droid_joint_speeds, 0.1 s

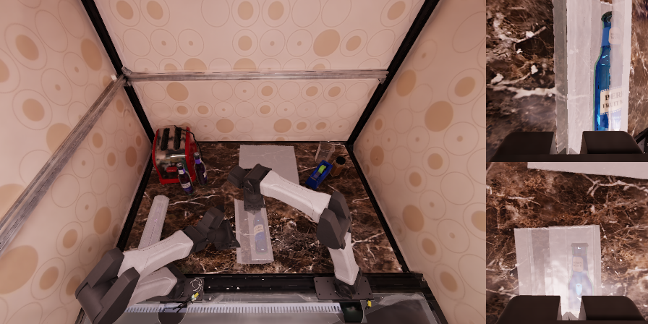R joints 53 119 110 -73 12 51, 246 14 112, 24 -4 -97, 1 -100 4, 0. L joints -40 66 23 -9 17 -53, 141 79 37, 27 -60 -75, 4 -77 64, 3. Camera -125 62 876, 64 -1 -77, -1 -100 0

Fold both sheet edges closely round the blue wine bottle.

[0.06, 0.09, -0.33, 0.40, 0.01, 0.04, 1.00, 0.00, 0.00, 0.00, 0.00, 0.00, 0.00, 1.00]
